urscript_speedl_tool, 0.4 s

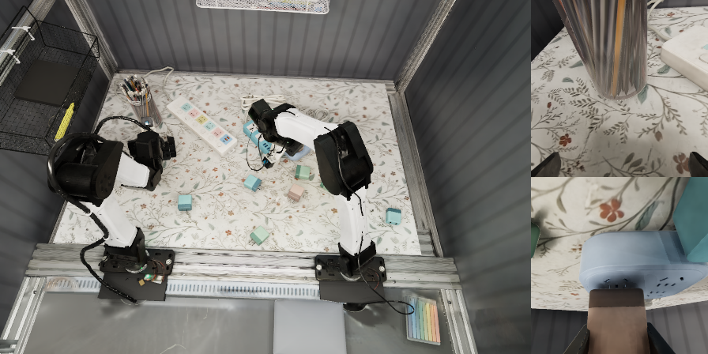R 122 827 578, 47 79 39, -63 0 77, 39. L -363 851 595, -28 44 85, 96 16 23, 95. Camera 900, 2 88 47, 100 -2 0

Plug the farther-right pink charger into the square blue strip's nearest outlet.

speedl(in_tool([-0.042, 0.013, -0.028, -0.06, -0.13, 0.08]), a=5) # right
rq_move(179) # right
speedl(in_tool([0.000, 0.000, 0.000, 0.00, 0.00, 0.00]), a=5) # left
rq_move(0) # left
